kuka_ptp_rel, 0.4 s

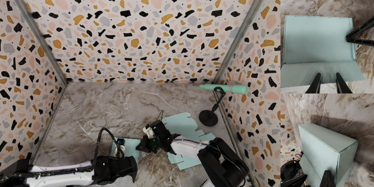R joints 37 95 41 0 -38 53, 224 -6 53, 1 77 -63, -3 -63 -77, 0. L joints -73 78 44 -36 -27 -64, 152 61 79, 53 -16 -83, -10 -99 13, 24. Camera -74 -29 859, 65 2 -76, 2 -100 -1

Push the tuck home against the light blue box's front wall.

L: PTP_REL {A1 -1.60, A2 0.30, A3 -0.90, A4 -0.13, A5 0.00, A6 0.11}
L: GRIP(23.7)
